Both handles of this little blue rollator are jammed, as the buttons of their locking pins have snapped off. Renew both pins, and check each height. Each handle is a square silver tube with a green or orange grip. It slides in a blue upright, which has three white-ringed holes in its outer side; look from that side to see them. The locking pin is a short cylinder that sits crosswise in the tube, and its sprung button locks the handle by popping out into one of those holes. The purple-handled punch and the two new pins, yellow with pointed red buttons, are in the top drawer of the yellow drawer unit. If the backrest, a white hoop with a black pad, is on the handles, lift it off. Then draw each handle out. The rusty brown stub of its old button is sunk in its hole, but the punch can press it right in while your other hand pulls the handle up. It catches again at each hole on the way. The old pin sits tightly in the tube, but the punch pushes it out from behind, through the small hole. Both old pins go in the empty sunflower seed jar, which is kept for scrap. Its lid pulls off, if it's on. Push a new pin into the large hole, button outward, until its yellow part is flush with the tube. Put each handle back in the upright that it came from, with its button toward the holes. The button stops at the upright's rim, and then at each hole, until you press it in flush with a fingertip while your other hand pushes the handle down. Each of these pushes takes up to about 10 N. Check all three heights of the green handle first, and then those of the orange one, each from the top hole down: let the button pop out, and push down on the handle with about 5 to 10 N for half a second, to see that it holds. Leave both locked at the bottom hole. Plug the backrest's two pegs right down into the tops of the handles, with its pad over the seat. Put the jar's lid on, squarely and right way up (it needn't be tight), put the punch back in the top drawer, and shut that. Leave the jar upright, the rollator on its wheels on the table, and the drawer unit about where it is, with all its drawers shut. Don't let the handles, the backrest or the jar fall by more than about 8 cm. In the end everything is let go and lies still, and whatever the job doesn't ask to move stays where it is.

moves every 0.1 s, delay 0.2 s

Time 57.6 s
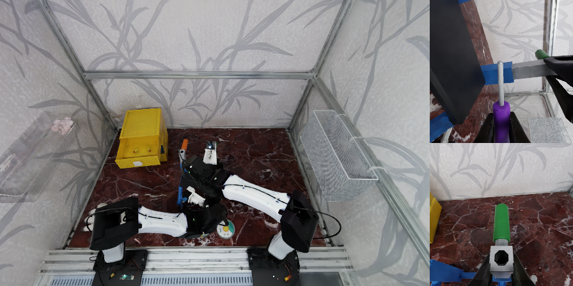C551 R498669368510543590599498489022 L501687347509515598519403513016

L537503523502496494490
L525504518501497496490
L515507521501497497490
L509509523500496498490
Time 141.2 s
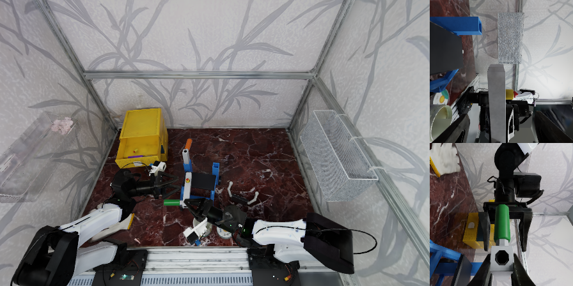C551 R474673319409500541501400501022 L465673338598501518501400502072

hold
L508498505501498499500
L515497510501497499500
L520497511
L521495510
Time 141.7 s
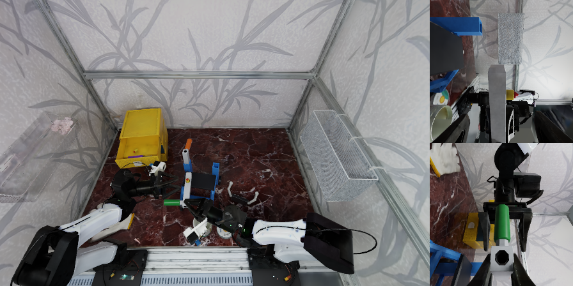C551 R474673319409500541501400501022 L466673338598501518501400502072

L515492509502498499500
L513492508502499499500
L512493507
L513496505
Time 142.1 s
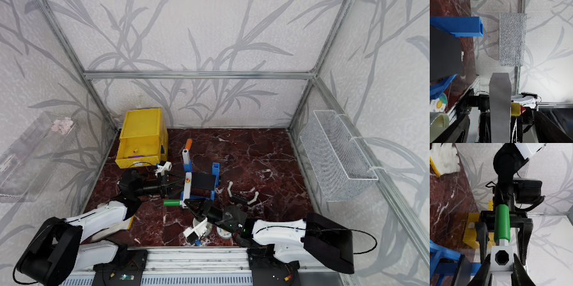C551 R474673319409500541501400501022 L471673340598502519501400503072

L510496504
L507495503502500499494
L504494503502501498494
L504493502502501498488
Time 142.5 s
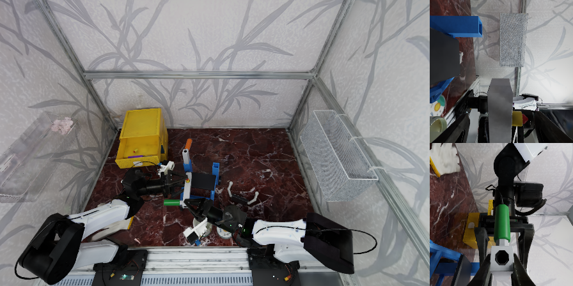C551 R474673319409500541501400501022 L474674340598503519502400503071

L504494502502501498488
L503494502502501498488
L503496502502501498488
L503498501502501499488
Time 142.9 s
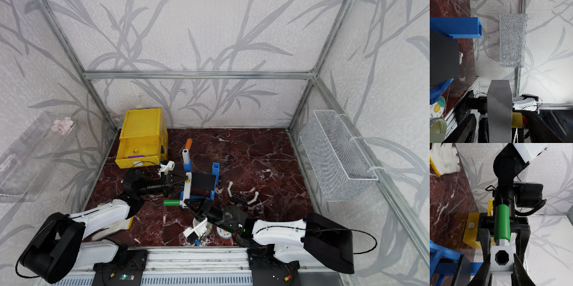C551 R474673319409500541501400501022 L474674340598502519502400502054

L503501501501501499488
R499498500 L503503501499501500488
R499497500 L502506501499500500488
R499498500 L502504500499500500488
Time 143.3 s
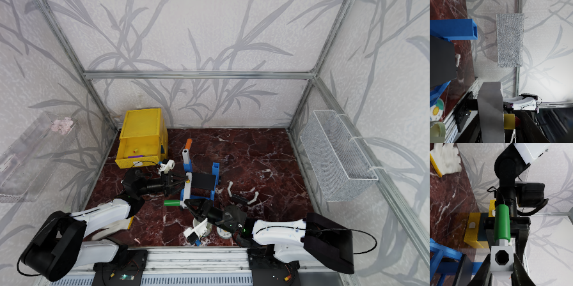C551 R474674319409501541500400502022 L474673341598500519500400500038

R499498501 L502503499499500500488
L502502499499500500488
L501502499499500500488
L501502499499501500488
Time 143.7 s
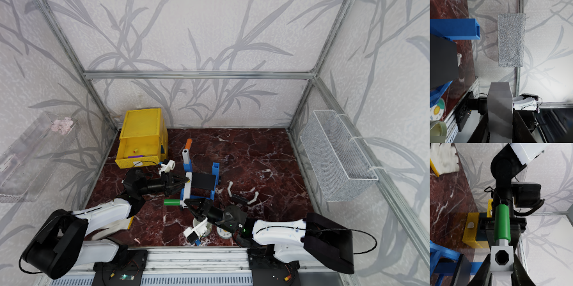C551 R474673319409499541501400501022 L474674341598501519501400501023

L502502499499501500494
L502502499499501500494
L501502499499500500494
L501502499499500500504
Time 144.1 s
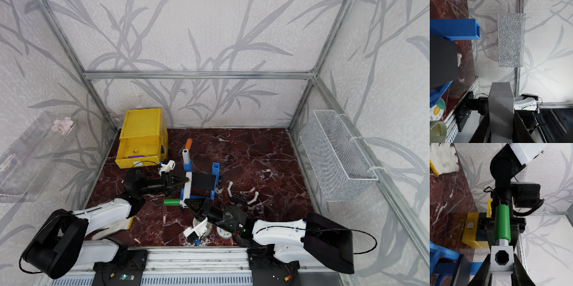C551 R474673319409499542501400501022 L474674341598501519501400501022

L501502499
L501502499
L501502499
L501502499
L501501498
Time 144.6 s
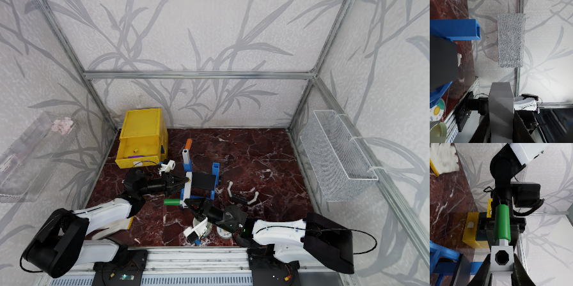C551 R474673319409499542501400501022 L475674341598501519500400501022

L501501498
L500501498
L500501498
hold
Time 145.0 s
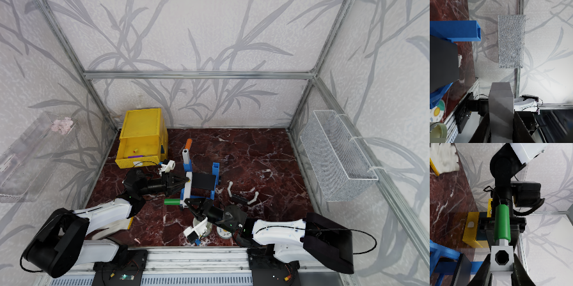C551 R474673319409500542501400501022 L475674342598501520500400501022

hold
L500500499500501500514
L500499498500501500507
L500499496500503501531
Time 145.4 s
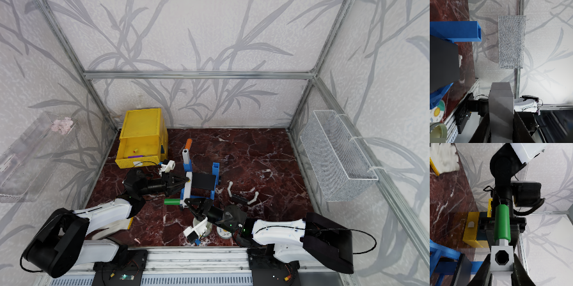C551 R474673319409500542501400502022 L475674342598501520500400501024

R502496500 L499499496500504501524
R503498501500502501490 L483498495500502501515
R503499501499502501490 L468496495
R503500502498502501490 L461496495
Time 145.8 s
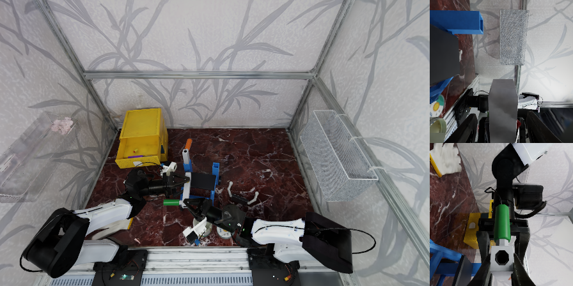C551 R473674319409501541500400502022 L476675339599502516501400504055

R507492504492505505490 L472498500505499501500
R511485505485508510490 L487502502506499503500
R514478507481511513490 L496503503507499504500
R515477509479512514490 L497502505508499504500
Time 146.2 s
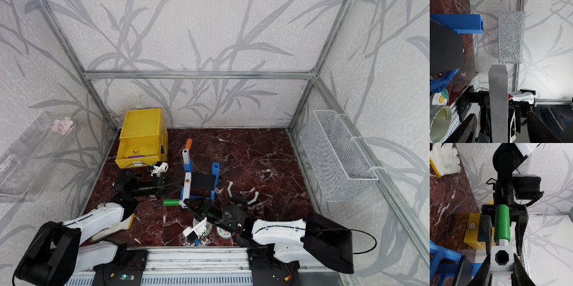C551 R474672319409500542502400504022 L467674338599501516501400503056

R515480513478513514490 L498498505509499503500
R515484516478513513490 L499495506510499503500
R515489519477514512490 L500493507510499503500
R514491520477514511490 L500491508511499503500
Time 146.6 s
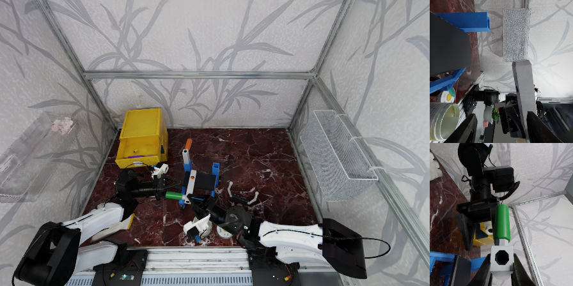C551 R477663320414494550518404519022 L467677337599505516505400501056

R514492522477514511490 L502490508511499503496
R513494524477515511490 L502490508511499503500
R513496526478516510490 L503490508511498503500
R513498528478517509490 L503490509512498503500
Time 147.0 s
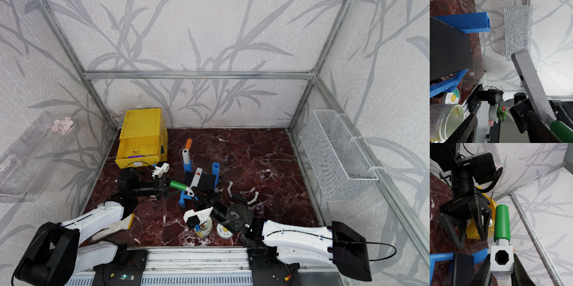C551 R480658325421495561532412534022 L468677338599507514508400496054

R514500530478518509490 L503490509512498503500
R514502532478518509490 L503490510512498503500
R513505532478519508490 L503490510511498504500
R513507531479519508490 L503490510511498504500
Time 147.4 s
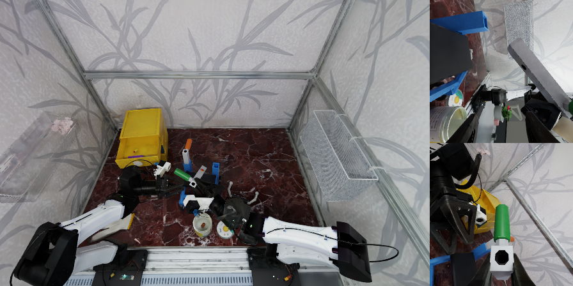C551 R483654331430499572547424544022 L469677338599509513511401490053

R514506529479520508490 L503490510511498504495
R516506529480520508490 L503491509511498504495
R517504528481520509490 L503492509511499504500
R518504527481521509490 L503491509511499504500
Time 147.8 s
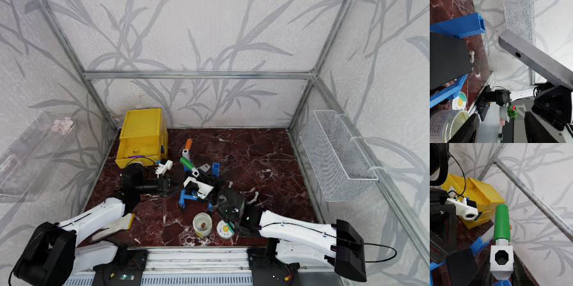C551 R485652339443508582561437548022 L471676338598512513514402484050

R518505525482521509490 L503491509511499504500
R518505523482521510490 L503493509511499504500
R520505521483522510490 L503494509511499504500
R521505520484523510490 L502494509511499504500
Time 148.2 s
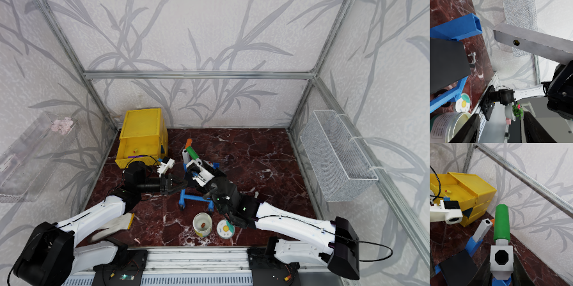C551 R487648347456516588575452546022 L473675338598515512517404477049

R522505519485523511490 L503494509511499504500
R523506518485523511490 L502495509511499505500
R523508518486524511490 L503495509510499505500
R523509517487524511490 L502495510510499505500
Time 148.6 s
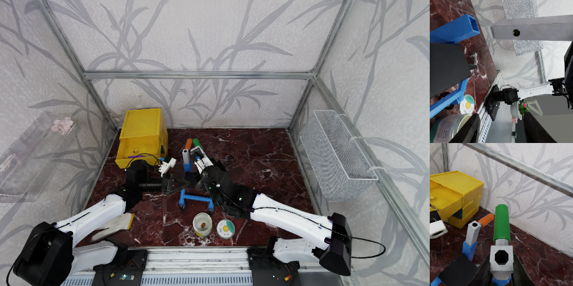C551 R490646353470524592587468537022 L474675338598517511520407470049

R523513517488525510490 L502496509511499505500
R524515517489525510490 L502497509511499506500
R524517517490525509490 L502496509511499505500
R523517515492523507490 L502495509510499505500
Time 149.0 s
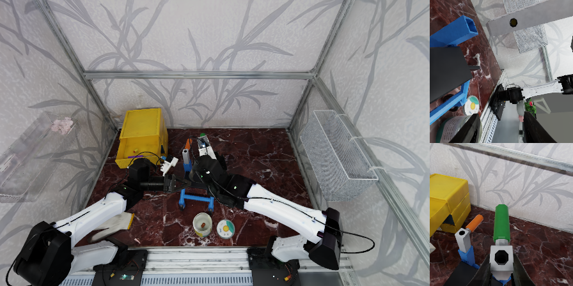C551 R493645358484532594596484522022 L476675338597521510524410464049

R521516513494521505490 L501495509509499504500
R519514510495518503490 L500495509508499503500
R517511509497515502490 L500494509507499503500
R516509509498514501490 L500493509507499502500
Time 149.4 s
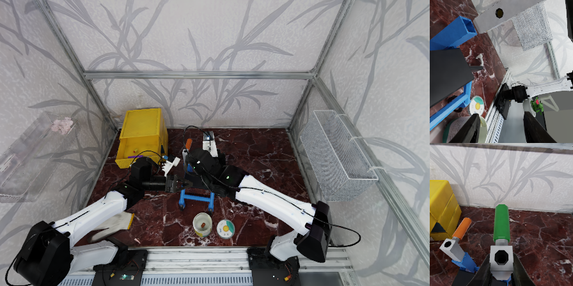C551 R496648363497538592600495505022 L477675338596525510527413459049

R516509510498513500490 L501491508507499502500
R515509510498513499490 L501491508507499501500
R514508508499511498490 L500492508506499501500
R513507505499509497490 L499492509506498501500
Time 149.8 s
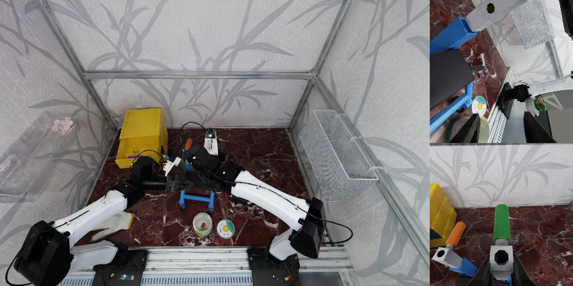C551 R497649365503541591600500497022 L477675338596526510528415456049

R513505502500507496490 L499492509505498500500
R512504502500507496490 L499492509505498500500
R512504502500507496490 L499492509505498500500
R512504502500506496490 L499493508504498500500
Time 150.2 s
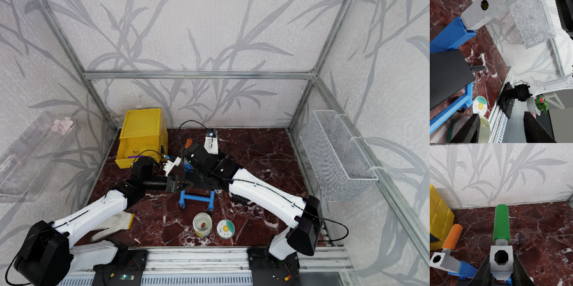C551 R498650366505542591600502493022 L478675338596527510528415455049

R510504502500505496490 L499496506
R507503501500503497490 L499499503
R504503500
R501502500
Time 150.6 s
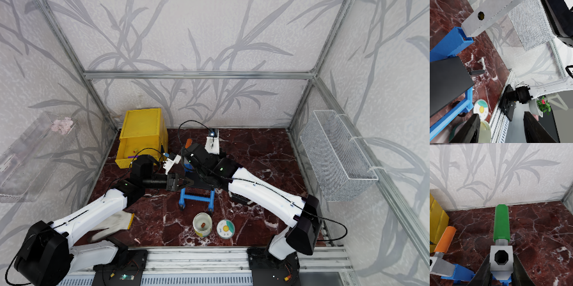C551 R500650367510541591599500489022 L478673340596526512529417452049

hold
R500502500
R500502500
hold
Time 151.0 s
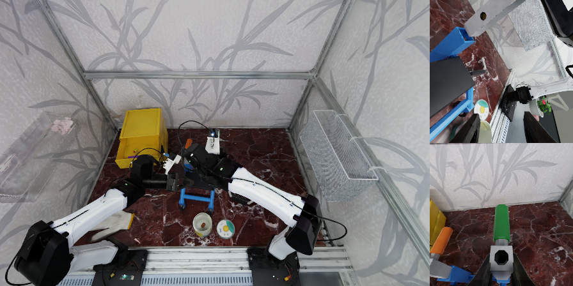C551 R501650367512541591599499488022 L478673340596526512529417452049

R500502500
R499502500
R499502500
R499502500
hold
R500504501
R501506501499500501490
R502507502
R503506502499501502490
R501504501
R499501500500500503490
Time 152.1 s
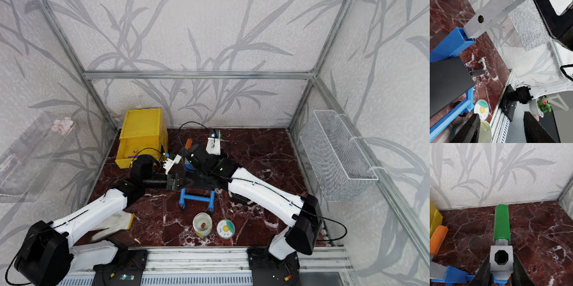C551 R502652367513542590599497487022 L478673340596526512529417452049

R498500500500499503490
R498500500500499503490
R498499500500499503490
R498499500500499503490
